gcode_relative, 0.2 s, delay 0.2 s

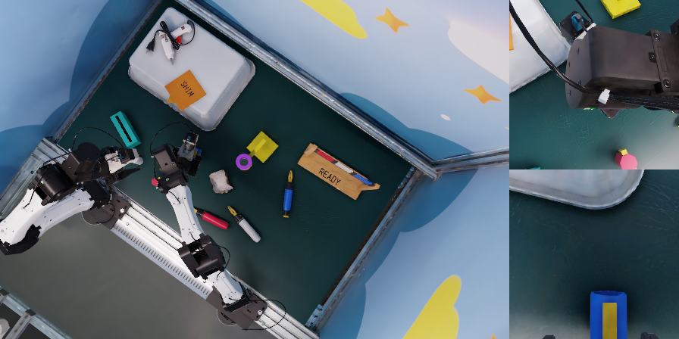R 311 128 62, 50 14 -85, 25 -97 -2, 49. L 191 214 279, 57 -39 -72, -56 -83 1, 48. Camera 313 -144 1471, 6 4 -100, 58 -81 0

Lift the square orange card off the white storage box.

T1 G91 G1 X7.2 Y8.0 Z15.9 A-2.5 B-7.4 C13.0 S30.2
T2 G91 G1 X0.0 Y0.0 Z0.0 A0.0 B0.0 C0.0 S48.4
